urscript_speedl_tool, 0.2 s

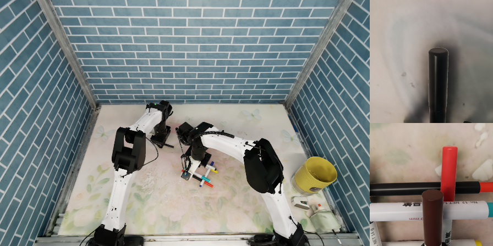R 60 830 434, -1 100 0, -87 -1 50, 10. L -108 867 577, 0 100 1, 34 -1 94, 39. Camera 880, 1 77 63, 100 -1 0

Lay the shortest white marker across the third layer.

speedl(in_tool([0.000, 0.000, 0.000, 0.00, 0.00, 0.00]), a=5) # right
rq_move(245) # right
speedl(in_tool([0.000, 0.000, 0.000, 0.00, 0.00, 0.00]), a=5) # left
rq_move(143) # left
